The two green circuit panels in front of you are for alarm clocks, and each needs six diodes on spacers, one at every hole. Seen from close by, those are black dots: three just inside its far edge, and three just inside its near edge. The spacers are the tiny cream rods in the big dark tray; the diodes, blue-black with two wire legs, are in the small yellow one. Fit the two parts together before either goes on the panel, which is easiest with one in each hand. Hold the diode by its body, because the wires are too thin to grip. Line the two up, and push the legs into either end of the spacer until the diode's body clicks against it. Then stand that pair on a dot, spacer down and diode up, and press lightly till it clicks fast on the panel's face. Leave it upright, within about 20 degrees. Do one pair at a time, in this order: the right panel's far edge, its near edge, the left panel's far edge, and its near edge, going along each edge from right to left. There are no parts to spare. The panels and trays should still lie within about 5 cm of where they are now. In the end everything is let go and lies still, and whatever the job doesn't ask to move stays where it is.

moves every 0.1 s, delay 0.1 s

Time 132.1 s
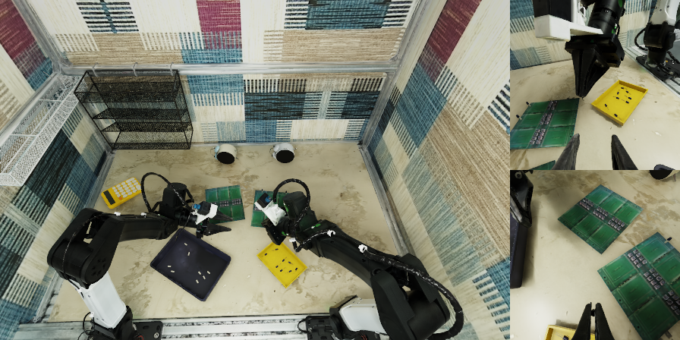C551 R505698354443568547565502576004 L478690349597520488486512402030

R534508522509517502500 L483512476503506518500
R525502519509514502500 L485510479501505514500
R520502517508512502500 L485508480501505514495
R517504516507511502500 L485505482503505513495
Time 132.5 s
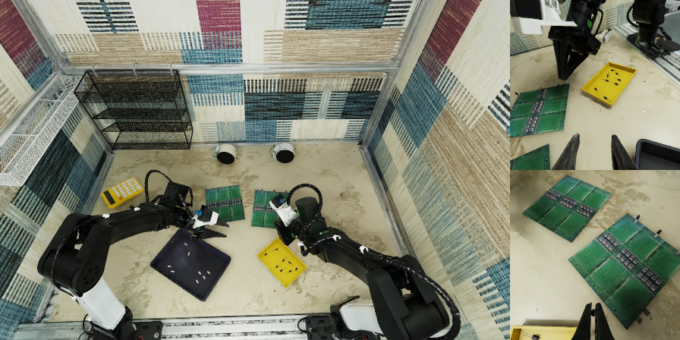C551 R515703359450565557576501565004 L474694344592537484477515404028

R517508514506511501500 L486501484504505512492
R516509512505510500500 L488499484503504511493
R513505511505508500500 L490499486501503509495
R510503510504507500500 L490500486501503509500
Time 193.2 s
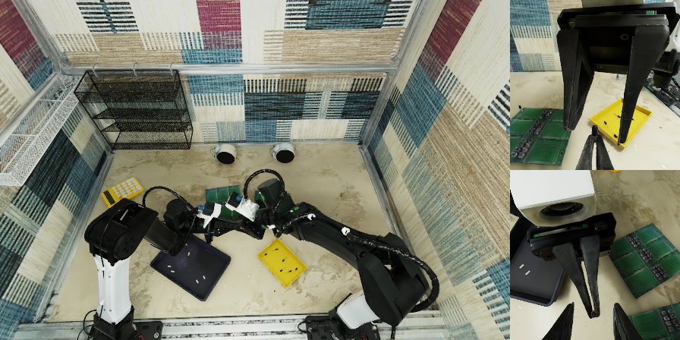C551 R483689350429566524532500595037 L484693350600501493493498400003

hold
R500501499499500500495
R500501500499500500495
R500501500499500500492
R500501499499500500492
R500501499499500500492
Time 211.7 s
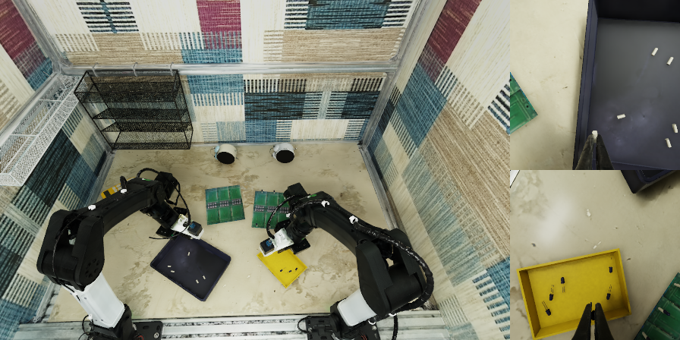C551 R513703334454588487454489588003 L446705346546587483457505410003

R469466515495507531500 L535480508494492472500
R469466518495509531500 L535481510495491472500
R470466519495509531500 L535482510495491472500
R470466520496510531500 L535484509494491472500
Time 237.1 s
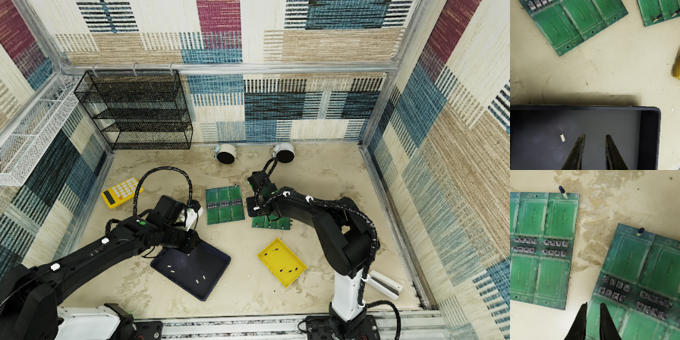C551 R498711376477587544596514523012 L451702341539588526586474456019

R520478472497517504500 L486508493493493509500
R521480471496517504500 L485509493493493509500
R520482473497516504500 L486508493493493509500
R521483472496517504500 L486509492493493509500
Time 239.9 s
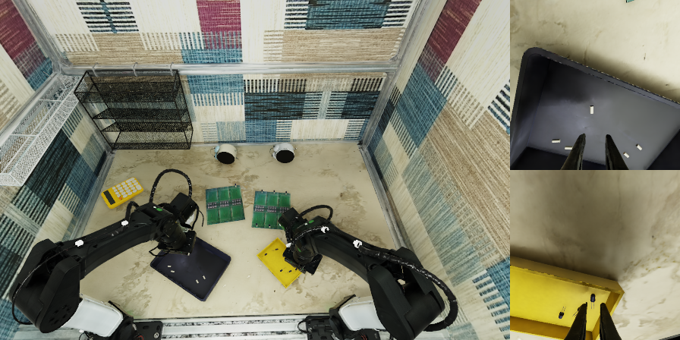C551 R531716324498600501583502444012 L441708337507599509599494485019

R498492504505501503500
R498493503504501503500
R499496502503500502500
hold
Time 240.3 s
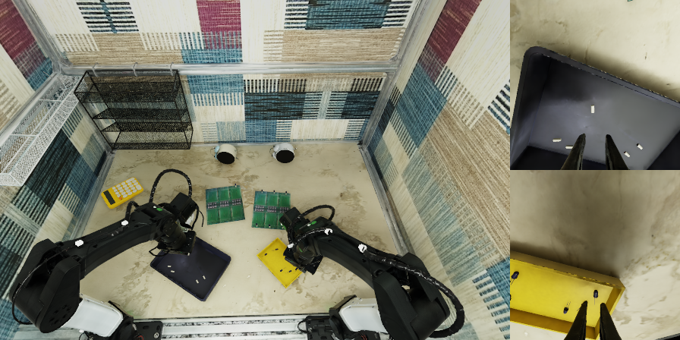C551 R531714324496600504582506444012 L440708337507599509599495485019

hold
hold
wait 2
R500504501499500499500 L500509500498501502500
R501508501498500498500 L499516499495502503500
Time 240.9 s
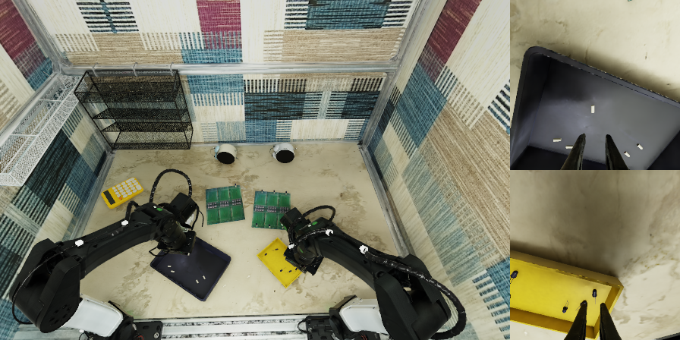C551 R531714324496600504582506443012 L440709337506599509599495485019

R501509501498500497500 L499517499495502504500
R501511501497500497500 L500515501497502502500
R501510501497500497500 L501511503499502501500
R501509502498500497500 L502511503499502501500
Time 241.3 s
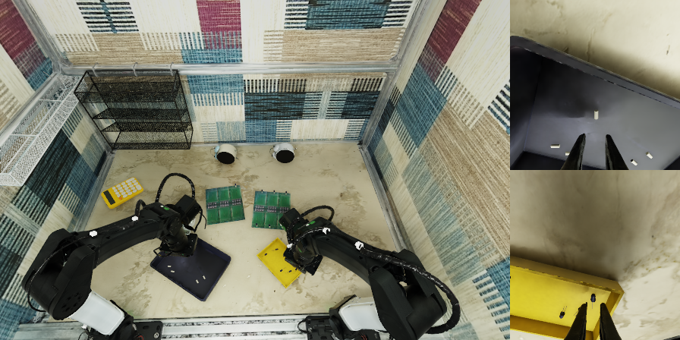C551 R531716324497600502582503443012 L440714336502600502599498485019

R500508502 L502511502
R500507502499500498500 L501510502499502501500
R501506502 L501507503
R501507501 L501508502
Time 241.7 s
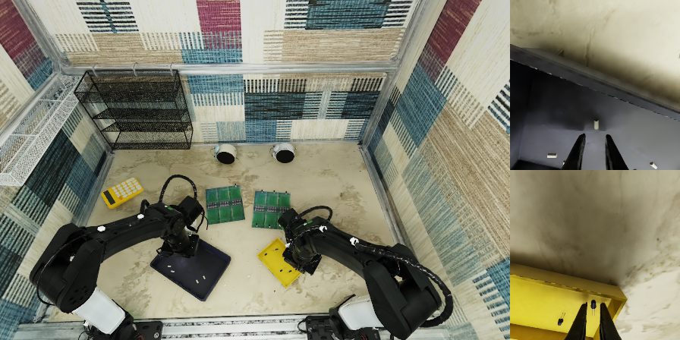C551 R531718324498600500582501443012 L440717336500600500599500485019

R501508501498500498500 L502508503500502500500
R501508501 L502507503
R501506501 L501506502
R500503501 L501503502
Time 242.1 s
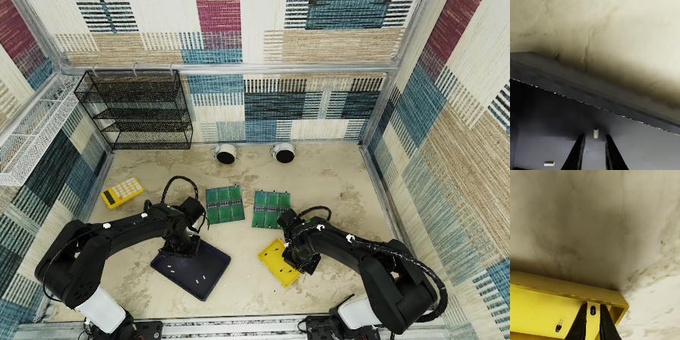C551 R531719324499600498582500443012 L440719336500600499599500485019

R500502501 L501501502
R501502501
R501502501
R500502501
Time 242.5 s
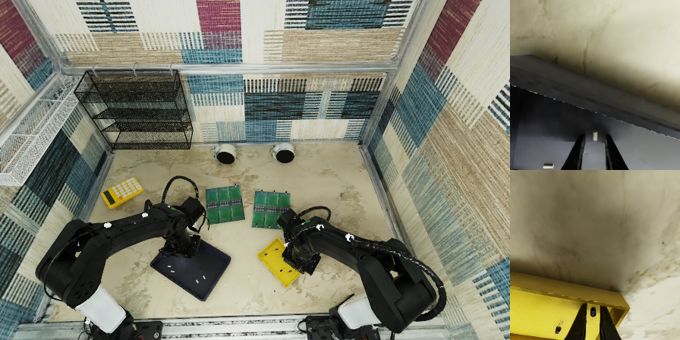C551 R531720324499600498582499443012 L440719337500600499599500484019

hold
hold
L499501498
L499501498
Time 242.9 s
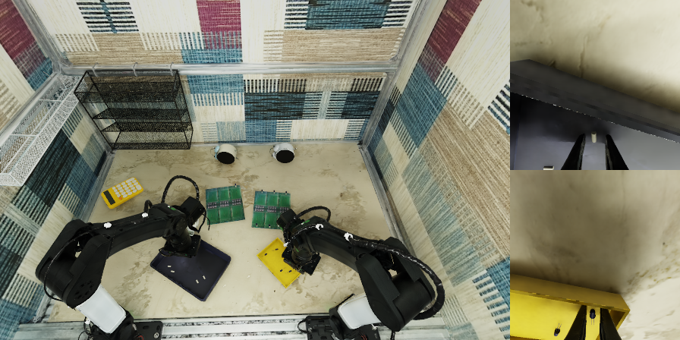C551 R531720324500600498582499443012 L440719337501600500599499483019

L499501498
L499501498
L499501498
L499501498
L499501498
L499501498
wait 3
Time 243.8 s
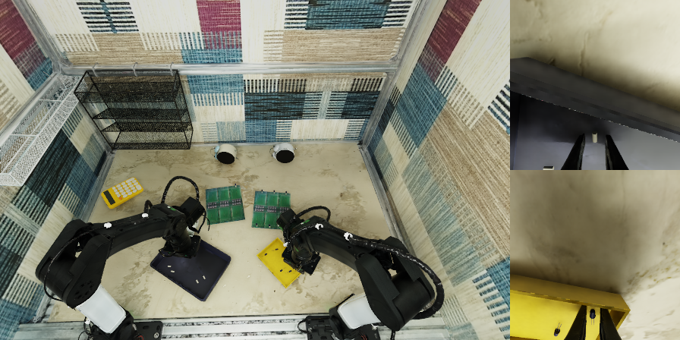C551 R531720324500600497582499443012 L440720337500600500599500483019

hold
L500501499
L500502499
R500500502501500500495 L500502499500500500495
R500500502501500500495 L501501500500500500495
R501500501501499499495 L500501500500500500493
L500501500500500501494
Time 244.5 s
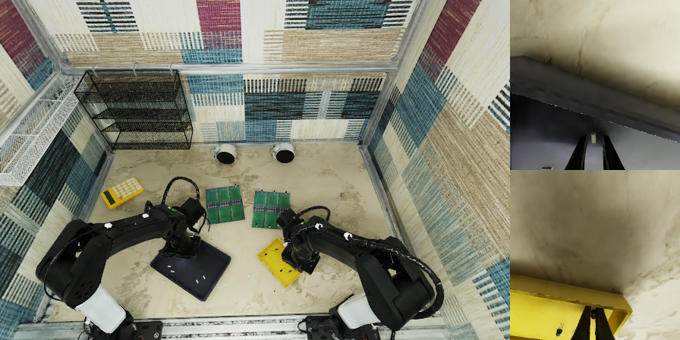C551 R531720325500600498582499443004 L440720336500600500598500483014

L499501500500500501495
L499501500500500501495
L499501500500500501495
R502500500500500499506
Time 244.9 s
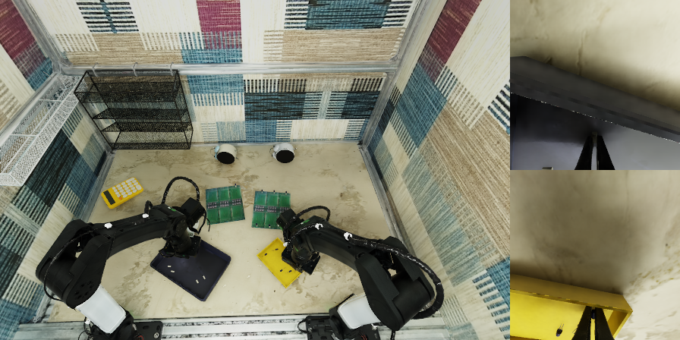C551 R531720325500600498582499443003 L440720336500600500598500483003

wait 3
R501493500502498500500 L499495500500501499506
R501486500503497501500 L499489500501502498500
R501478501509492504500 L500483500505506493500
R498472500514487507500 L502477500508510489500
R494471500516483509500 L503472501511512485500
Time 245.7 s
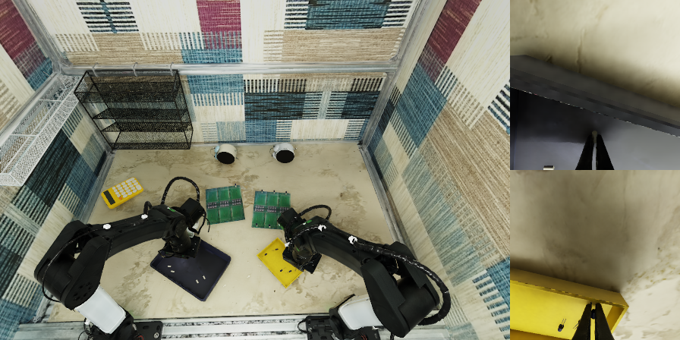C551 R531717326499600505584504446004 L440719336501600501598499480003

R493476498515481509500 L507471505513514482500
R489480500514480508500 L512473506513515480500
R486482503515479509500 L515474506513516480500
R480481507517479510500 L520474508513517480500
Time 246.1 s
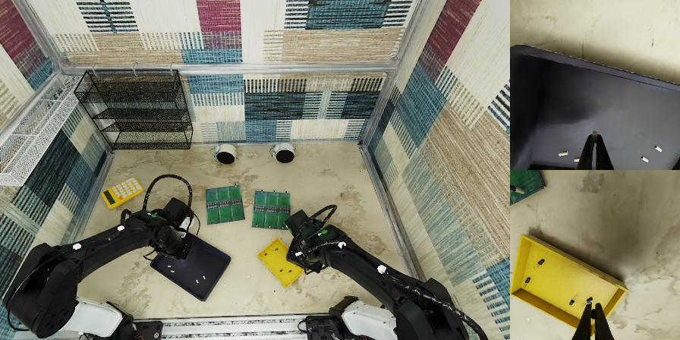C551 R530709327490597521591518463004 L438712336513599511595491470003

R478481509518479511500 L523474509514517479500
R474480510519478512500 L526475510515518479500
R472480511519478513500 L527476510515518478500
R469480512520477514500 L529477512516518478500
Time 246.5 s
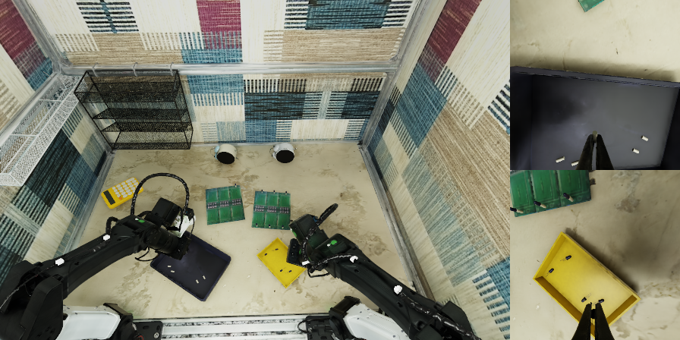C551 R527704329480591535595528483004 L441708337529594517588481457003

R468479512520476514500 L531477513516517478500
R467477512521476515500 L532476514517517478500
R466475513521476515500 L533475515518518477500
R466473514522476516500 L532474516519518476500
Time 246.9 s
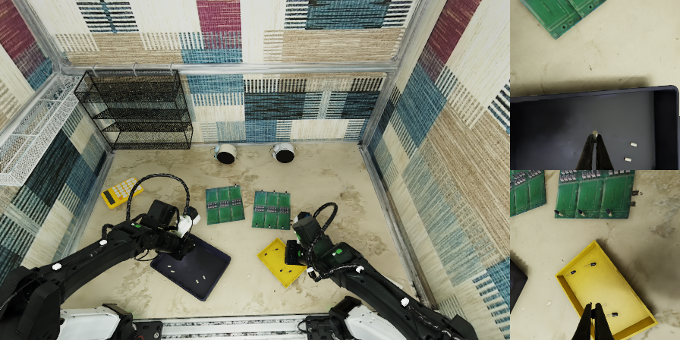C551 R521701333464581545593536510004 L448707338547586521577472443003

R466472514522476516500 L532473515519518476500
R466470514523475516500 L533473515519518476500
R465467513524474517500 L534474515520518477500
R465466512525474517500 L533476514519518477500
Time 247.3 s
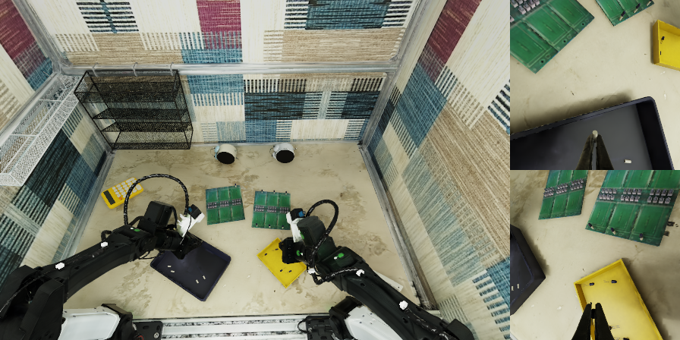C551 R516699336450571549587540529004 L453705341561576523566468432003

R465467511525474516500 L532475513520518477500
R465466509525474516500 L531473514520518476500
R466464509526474516500 L531471513521519476500
R467462509527473517500 L530470513521519476500
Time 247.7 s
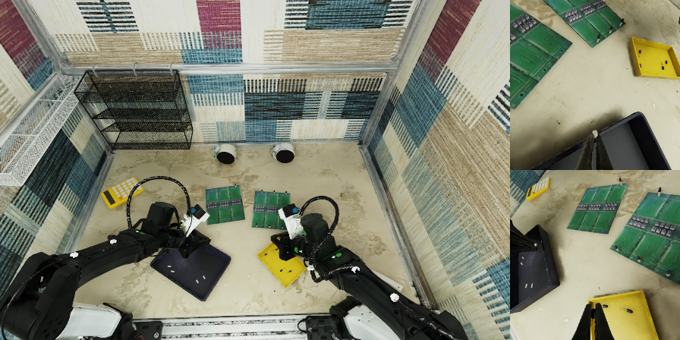C551 R509695341433556550574540554004 L461705344576561522550466420003

R468461508528473517500 L530469511522519476500
R468461506528473517500 L529468510522519476500
R468459504529472517500 L528468509523519476500
R469459502529472517500 L527467508523519477500
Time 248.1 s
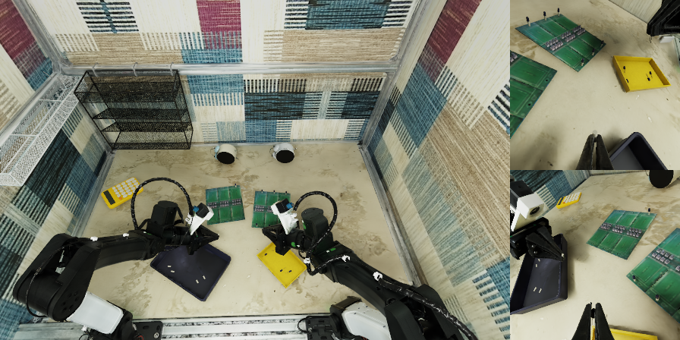C551 R502691346420540544558536573004 L468704347588545517534468411003

R470459502530473517500 L526466506523519477500
R470457501531473517500 L526465505523519477500
R470455502532473517500 L527464504523519476500
R472457502532474517500 L526462504523519476500
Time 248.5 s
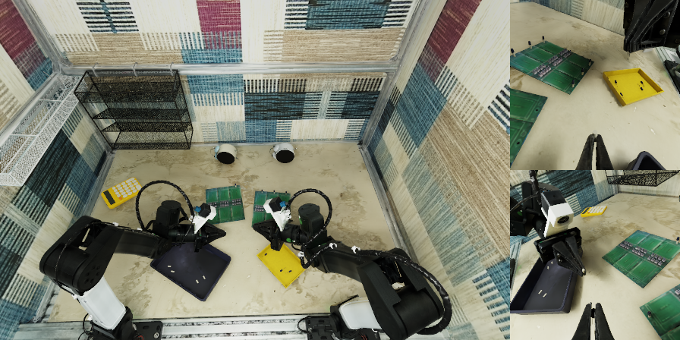C551 R494690349409525532539528588004 L473704349595529511519474405003

R475462499531475516500 L525461503523518477500
R480469494527479513500 L520460501521516480500
R485473491524481512500 L516463498519514483500
R487476490521483510500 L513466496517513486500
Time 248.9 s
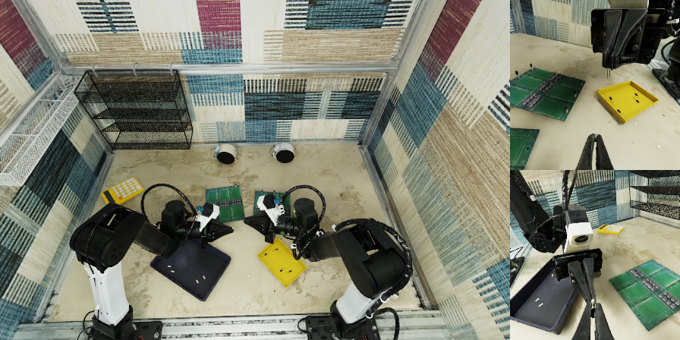C551 R488687351403511522523514596004 L479700351599513504506483402003

R489481490518485509500 L512471495515512488500
R490484489516486508500 L511475495514511489500
R491486489514487507500 L510478495512509491500
R490488489512488506500 L509479495511508493500
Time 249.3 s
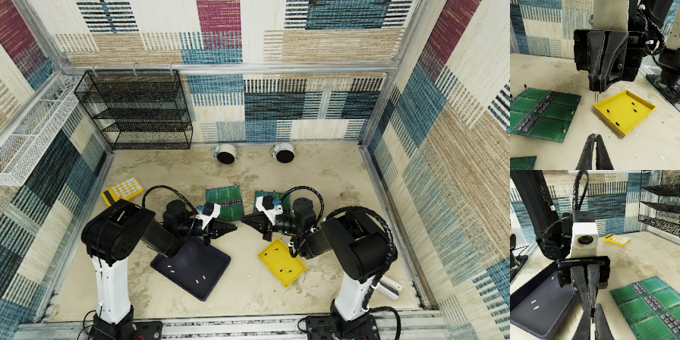C551 R486686352401505516516506599004 L482698351600506499500489401003

R492487489510490505500 L507480495510507494500
R494487489509491504500 L505482496509506495500
R496487490507492503500 L503485496508506496500
R497488490506493503500 L502487496507505496500
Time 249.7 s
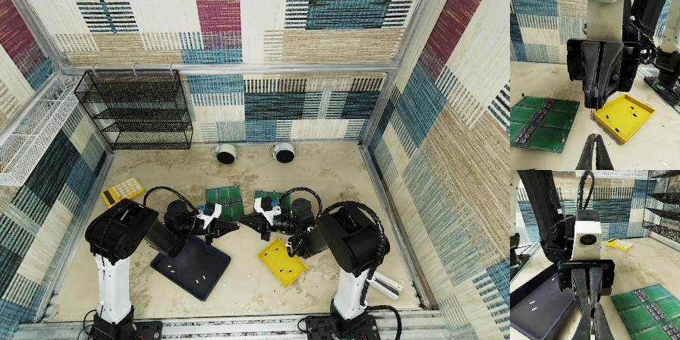C551 R484686352401503513514502599004 L484696351600504498498492400003

R497489490506493503500 L502487496507505496500
R497489490506493503500 L502487496506505496500
R498491492505494502500 L502489497506505497500
R498494494503495501500 L502493498504503498500
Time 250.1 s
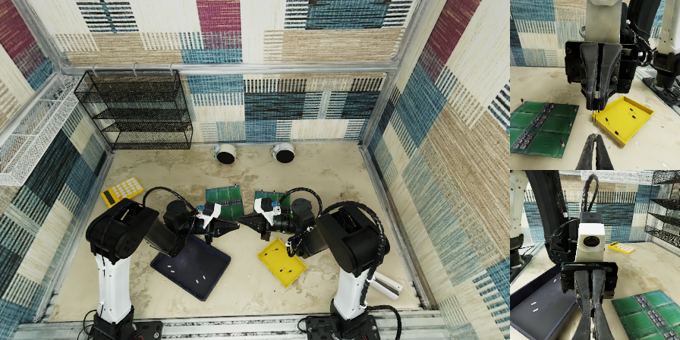C551 R484684350400500510510498600004 L484694350600501495495496400003

R499497496501497500500 L501497498
R500499498
hold
hold
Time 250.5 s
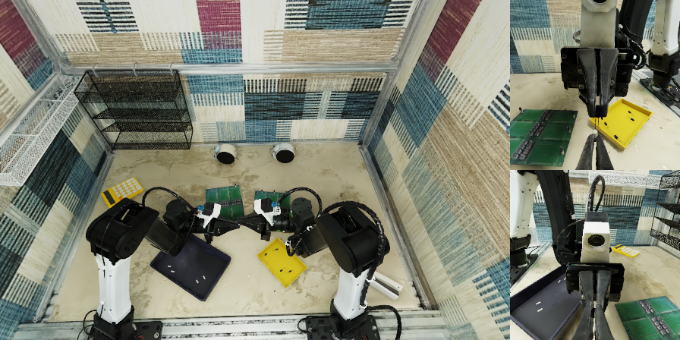C551 R484683349400500506506497600004 L484692350600500493493499400003

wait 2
R500504502498501499500
R500508503497502499500
R500508503497502499500
R500511502496501499500
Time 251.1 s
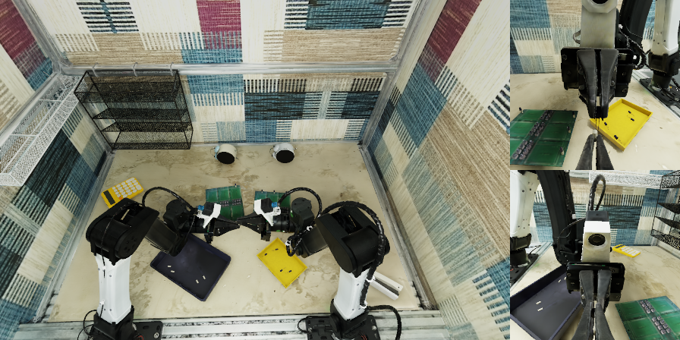C551 R483684349400500506506497600004 L484692350600500493493499400003

R500514502496501498500
R500516502495501498500
R500514502496501498500
R500514502496501498500
R500514502496501498500
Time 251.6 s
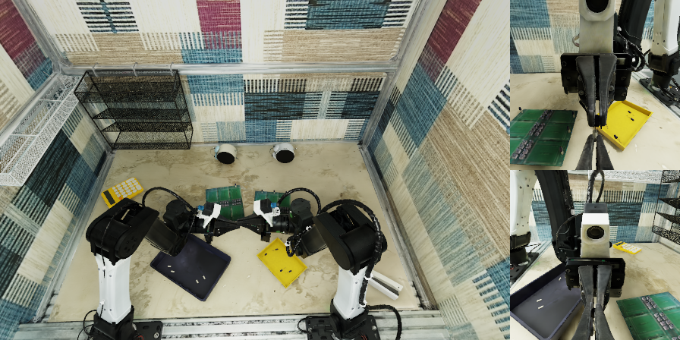C551 R483686349400501506506499600004 L484692349600500493493499400003

R500513502496501498500
R500511502496501499500
R501509502497501499500
R501508502497501499500
